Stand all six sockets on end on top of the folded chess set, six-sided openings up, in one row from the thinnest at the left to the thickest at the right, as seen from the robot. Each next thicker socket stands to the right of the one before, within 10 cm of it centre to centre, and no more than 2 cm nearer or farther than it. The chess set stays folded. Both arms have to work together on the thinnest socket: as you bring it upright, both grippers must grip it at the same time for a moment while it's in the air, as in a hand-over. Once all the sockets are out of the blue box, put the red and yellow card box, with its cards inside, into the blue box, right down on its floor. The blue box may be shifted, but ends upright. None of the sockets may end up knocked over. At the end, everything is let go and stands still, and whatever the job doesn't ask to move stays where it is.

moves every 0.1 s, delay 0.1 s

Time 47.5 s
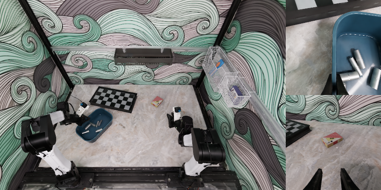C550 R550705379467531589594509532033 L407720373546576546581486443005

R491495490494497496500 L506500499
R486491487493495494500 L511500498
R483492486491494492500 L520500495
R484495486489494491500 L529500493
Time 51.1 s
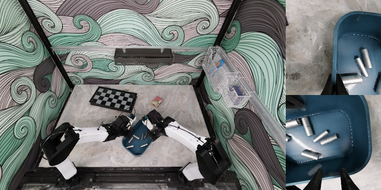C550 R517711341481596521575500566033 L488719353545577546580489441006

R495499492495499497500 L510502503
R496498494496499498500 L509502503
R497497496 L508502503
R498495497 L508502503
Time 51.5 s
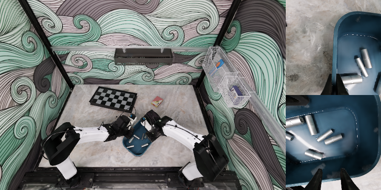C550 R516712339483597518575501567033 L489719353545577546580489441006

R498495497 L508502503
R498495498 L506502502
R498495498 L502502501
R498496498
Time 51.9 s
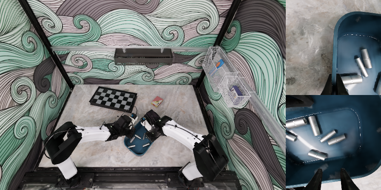C550 R516711339483597517575501567033 L491719354545576546580488442006

R499498498
hold
hold
hold
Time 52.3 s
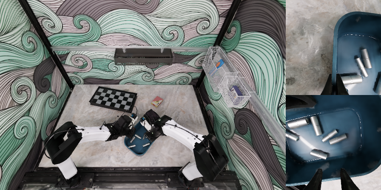C550 R516711339484597517575501567033 L491719354545576546581488442006

hold
hold
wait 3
R500500501501500500493 L499501500499500500540
R500500501501500500493 L499501500500500500540
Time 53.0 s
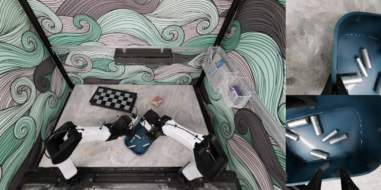C550 R516711339484597517575501567030 L491719354545576546581488442023

R499499501 L499501499500500500527
L499500499500500500505
R499500500 L495495495
L491490491
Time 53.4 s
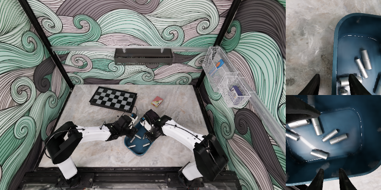C550 R516711338484597516574501567027 L491719354545576547581488443049

R496502500501495501500 L482481490500502501500
R492503498501491502500 L473472489501503501500
R485507496501483503500 L466471495502506502500
R480510493500477503500 L462476501502509503500
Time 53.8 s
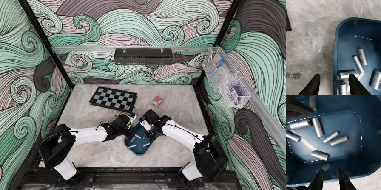C550 R514710339482597518571500570027 L486711354546574550581489442049

R477514491500472504500 L460484504501512504500
R475514490500470505500 L461489501501515505500
R474513490500469506500 L464488499501517505500
R474513488500469506500 L467485499502518504500
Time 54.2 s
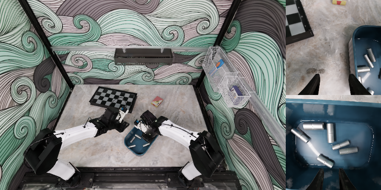C550 R507714337475596513552502586027 L473705360546573550578493438049

R474513488500468506500 L470481500503518503500
R474511489500468506500 L472477502504519502500
R473510489500468507500 L473472504505519501500
R473507491501469507500 L475473503505519500500
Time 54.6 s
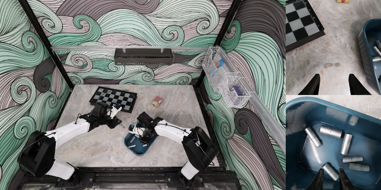C550 R500718334470595504526504597027 L461701364548574547572498430049

R478503493501476507500 L485480496503516500500
R481502493500479507500 L489483493502515499500
R484503493500481506500 L491485492501514499500
R484504492499482505500 L491483494502513499500
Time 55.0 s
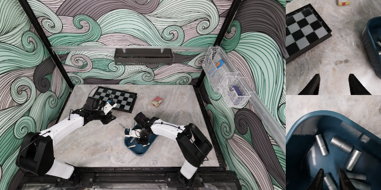C550 R495720333465594499506503600027 L455696367552573545564502423049

R486504492499484504500 L489485497502511499500
R489502493499487504500 L495490493500510498500
R490502493499487504500 L500494491499508498500
R490502492498487504500 L503497490498507498500
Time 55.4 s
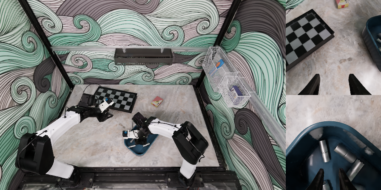C550 R492721332464593496494503600027 L451693369553572545561505421049

R489503492498487504500 L504498490498506498500
R489503491498486504500 L504497491498505497500
R489504491498486504500 L503498492498504497500
R491503492498488503500 L503497492498504497500
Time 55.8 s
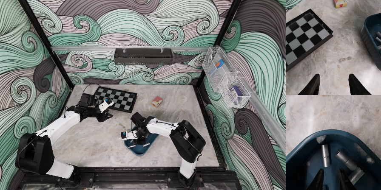C550 R489722332462592492484502599027 L451693368554572543559504419049

R494502492498491503500 L503498494498503498500
R496501493497494502500 L502497496
R498500493497495502500 L501497498
R498501493497496502500
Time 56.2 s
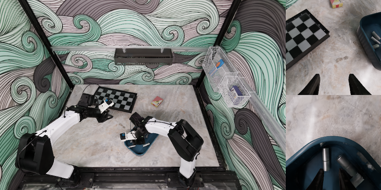C550 R488722332462592491479501598027 L452693366556572540557502418049

R499501493497497502500
R500502493497498501500
R501502495497498500500
R502502496
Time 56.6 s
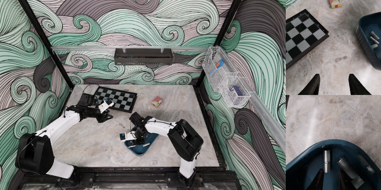C550 R487722330460591488477502597027 L452693366557572540557501418049

R502502497
hold
hold
hold
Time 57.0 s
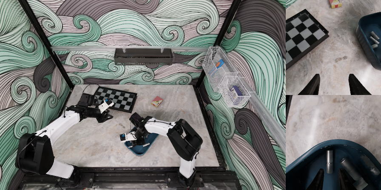C550 R488722329461591486476504597027 L452693366557572540557501418049

hold
R501504498
R502509496
R502509496
R503512496
R501512497
R501514498
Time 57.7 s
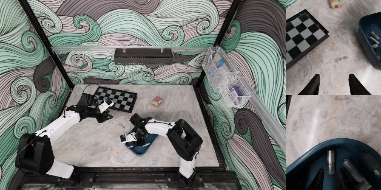C550 R488724329461591487475504597027 L452693366557572540557501418049

R501515498
R502515498
R501514498
R501512498
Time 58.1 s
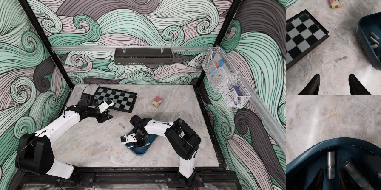C550 R488727329461591486475504597027 L452692366557572540557501418049

R501509498
R502507498
R502505497
R502505497
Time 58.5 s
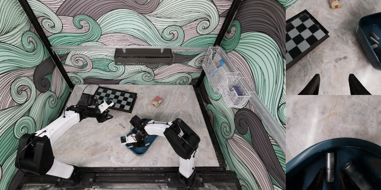C550 R488728329461591487475503597027 L452692366557572540557501418049

R502505497
R502505497
R502504498
R501503499
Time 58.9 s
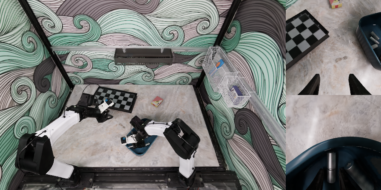C550 R488729328461591486475504597027 L452692366557572540557501418049

R501502500
R502502500
R502502499
R502502499
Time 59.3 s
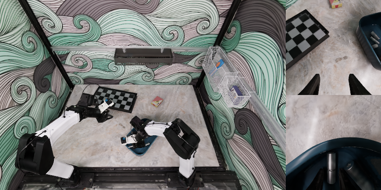C550 R488729328460591487476503597027 L452692366556572540557502418049

R502502499
R502502499
R502502499
R502502499
R502502499
R502501499500500499473
R502501499500500499473
R503501499500500498488
R503501499500500498488
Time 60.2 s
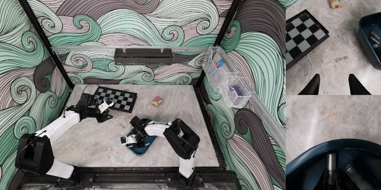C550 R488729328459591487476503597013 L452692366556572540557502418049

R503497499500500498488 L500499501499500498500
R503493499 L500499502497500496500
R502486499 L501499504494500492500
R502479500 L503500504490500489500
R500468503500501500490 L505505502486501487500
R495456509501503504490 L506509500483501486500
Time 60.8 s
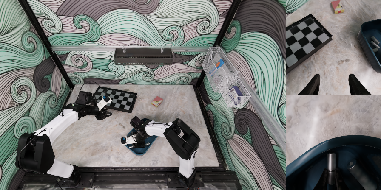C550 R490729327464592485476507597013 L450689370560568541559497419049

R486447522502509511490 L506509497482502485500
R481444532502514516490 L507507496482502484500
R478447538500518520490 L507506496483502484500
R476450540499520522490 L508506496482502484500
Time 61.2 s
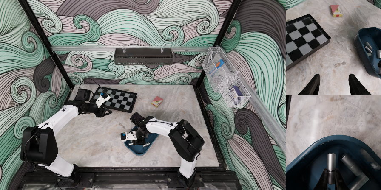C550 R489719332458590488487507599013 L450689373568564535558481421049

R472451541498520524490 L508506496482502484500
R468449544499519527490 L507506497482501484500
R466447548500519529490 L507505496482501484500
R465448550500519530490 L506505497482501484500
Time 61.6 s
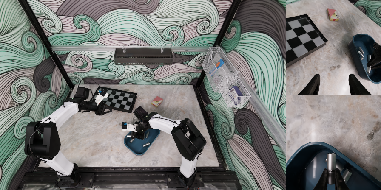C550 R485714341445583493507513599013 L450688375575559529556466425049

R464449553500518531490 L507504497482502483500
R464452553499517531490 L506505498481502483500
R466457554498515531490 L506505497481502483500
R467458554497514531490 L506504497481501483500
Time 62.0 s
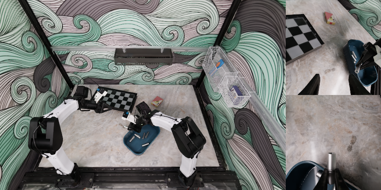C550 R478708353429570502525522594013 L450688377582551524551451429049

R467457556498512531490 L507504496481501483500
R467456557499511532490 L508503497481501483500
R468457555500509532490 L511505498483502484500
R472459550501507530490 L514507498485502486500
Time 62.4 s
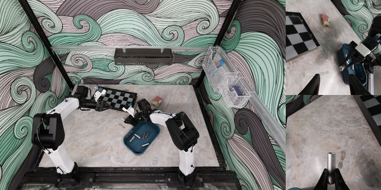C550 R471707366417555508533538586013 L451687379588543520545437436049

R476459542503505526490 L514508498487502488500
R482457531506502520490 L517509498490502491500
R487457522509500515490 L519511498492502493500
R491459517510499512490 L518512495493502494500
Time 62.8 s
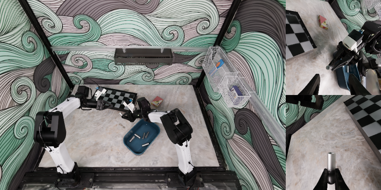C550 R467706373411544511534547581013 L453686381590538520542432440049

R493464514510499510490 L519515493492503495500
R494467513510498509490 L517516493492503496500
R494468513510498509490 L517515494493503496500
R495471512509498507490 L514517493493503496500
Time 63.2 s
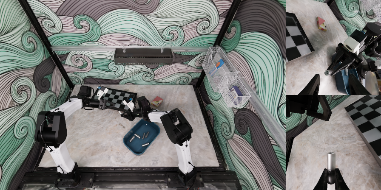C550 R465702375409540512531546583013 L457686382591537519540431440049

R497479508507499505490 L513519492493502497500
R499489503504500503490 L513520492492502497500
R500496500 L515520492493503498500
L516518493493503498500
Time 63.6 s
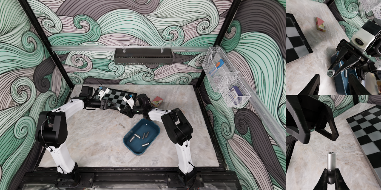C550 R464697377407534514528543586013 L459687382592535519540430441049

L512519493493503498500
R501501498 L509520492493502499500
R501502498 L506520492493502499500
R502502499 L506520491493502499500
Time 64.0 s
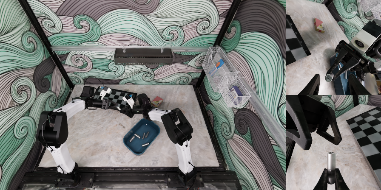C550 R464697378407534514528542586013 L460687382592535519539430440049

R502502499 L506519492493502499500
L506519491493502499500
L505516492494502500500
L504510494496502499500
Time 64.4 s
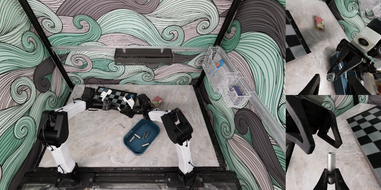C550 R465698377407534513528543586013 L461691381592535517539427443049

L502503497
L501500498
L500499498
hold
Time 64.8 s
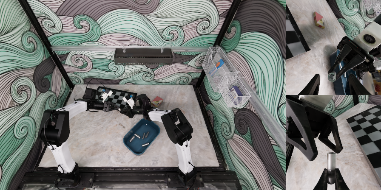C550 R465698377407534513528543586013 L462692380592535516538426444049

hold
hold
hold
hold
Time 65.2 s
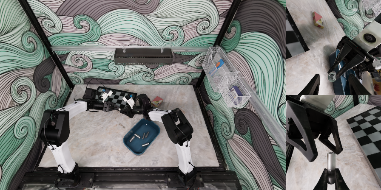C550 R465697377407534514528543586013 L462692380593535515537426444049

hold
hold
L502503501500500501460
L504505501500500501460
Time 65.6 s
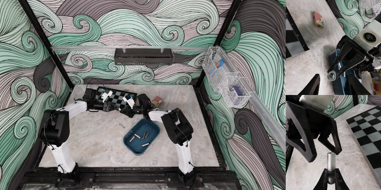C550 R465697377407534514528543586013 L462692380593535515537426444030

L506506502500500501470
L507504501501500500486
L506503501501500500487
L505502500501500500487
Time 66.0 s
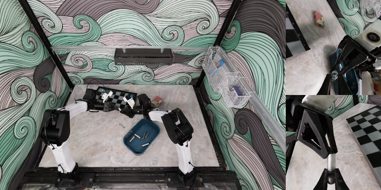C550 R465698377407535513528543586013 L462693380593535515537425445013

R499499502 L505501501
R499499502 L505501501
R499498502 L505501500
R499498501 L505501500
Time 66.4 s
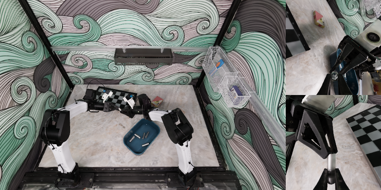C550 R465698377407535514529543586013 L462693380593534515537425445013

R499498501 L504501500
R498498500 L503501500
R498498500 L503501499
R498498500 L503501499
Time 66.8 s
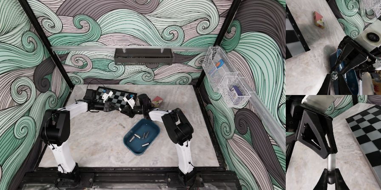C550 R466698378407535514529543585013 L463693381593534516537426444013

R498498499 L502501499
R498498500 L502501499
R498498499 L502501499
R498498499 L502501499
R498498500 L502501499
R498498500 L502501499
R498498500 L502501499
R498499500 L502501499
R498498500 L502501499
R498498500501499500516 L502501499
R498498500501499500516 L502501499
R498498500501499500514 L501500499
R501501499 L492499503
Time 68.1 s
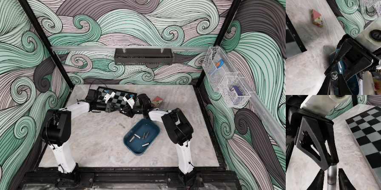C550 R465697377407534514529543586027 L467694379593535513536427442013

R509499499 L481497506499497500490
R516498497499501498500 L477496506500497501490
R525496489498502493500 L469496514502494506490
R533497480496504488500 L466494523505492510490
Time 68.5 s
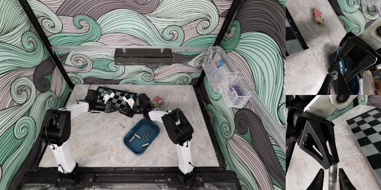C550 R466694377407534515529542586027 L462695379592537515539427444013

R536505472493505481500 L467496531508491514490
R535515468491506476500 L467500534509490516490
R534528466490506472500 L467505535508489518490
R534539462489506469500 L466506536508488519490
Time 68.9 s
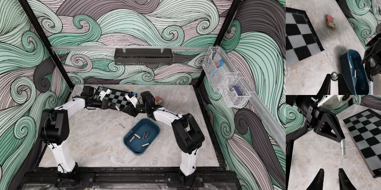C550 R474687372414546522541537584027 L454695388584548525553438443013

R534545459488504467500 L465505537509487519490
R535546459489504467500 L464503539510486519490
R537545461490503467500 L463503539510486519490
R537543462492502467500 L463502542511486520490
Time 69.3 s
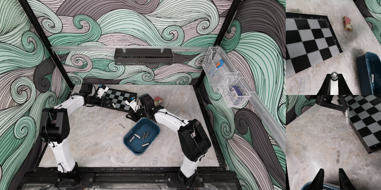C550 R480693363430567523553528580027 L447698396570561536569453445013

R538544462493500467500 L462500543511486520490
R538544463493499467500 L461499544512486520490
R539546463494498467500 L460498544513486520490
R539547463495497467500 L459497544513485520490
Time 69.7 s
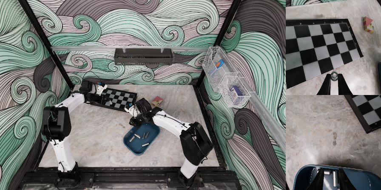C550 R486701355450584522559515579027 L439702406553570547582471450013

R536548468495497472500 L461496543513486519490
R532545474495498477500 L464494541513487517490
R529541480495498481500 L468492537512489514490
R523533484495498486500 L475489529510491510490
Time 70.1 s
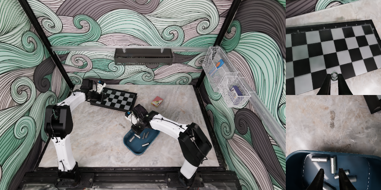C550 R491709349466591522560503580027 L432705414536575556590489457013

R519533485494498489500 L479490524509493507490
R517535486494498490500 L482492521509494505490
R515535487494498491500 L484493520508495504490
R513534487494498492500 L485495519508495503490
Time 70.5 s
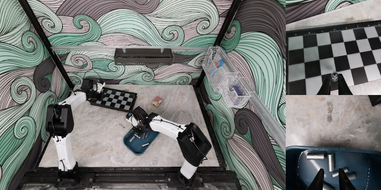C550 R493713348470593523560500580027 L429706417529575559591496460013

R512531488494498493500 L486496517507496503490
R512530488494498493500 L486496516507496503490
R512530488494498493500 L486497515506496503490
R513530487494498493500 L487496514506496503490
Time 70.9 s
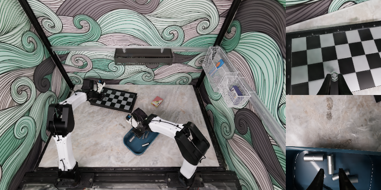C550 R493716349470593523560500580027 L428708419527575561592499461013

R513527486494498493500 L488495513505496502490
R513524487494498493500 L489493512505496501490
R512522487494498493500 L490492511505497500490
R513522487494498493500 L490491511505497500490
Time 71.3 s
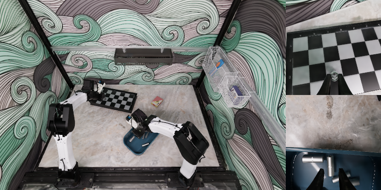C550 R492717349470592523560500580027 L427709419525575561592500461013

R513522487493498493500 L490491510505497500490
R514522486493498493500 L491492509505497500490
R513520487494498493500 L492493507503497500490
R511513490495499495500 L495495505
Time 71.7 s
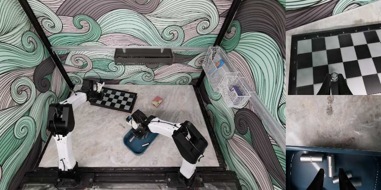C550 R494721346473594519559500581027 L425708421524573564593502463013

R506505495498499497500 L499497502
R503501498 L501497502
L501498501
L501498501
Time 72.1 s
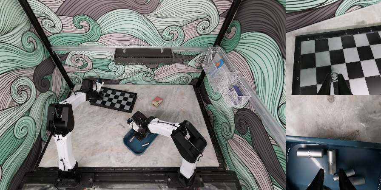C550 R496723345475595517558500581027 L424707422523572565593503464013

hold
hold
hold
L501501499
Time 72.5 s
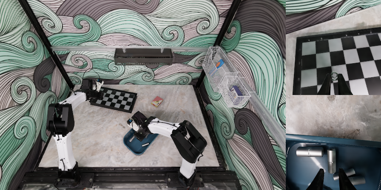C550 R496723345476595517558500581027 L424707422523572565593502464013

L501502499
R499504500499500499500 L501504497
R500509500498500497500 L500507496
R500509500498500497500 L500507496
R499511500498500497500 L500509496
R497508501 L500511495
R496508502 L499512494
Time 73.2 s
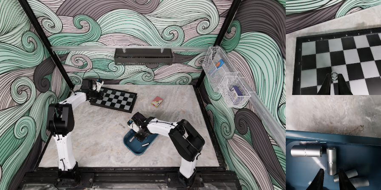C550 R497727344479597515558500581027 L424707422523572566593503464013

R495508502 L499513494
R495509502 L499512494
R496511501500499500500 L499511495
R496510501 L499510495
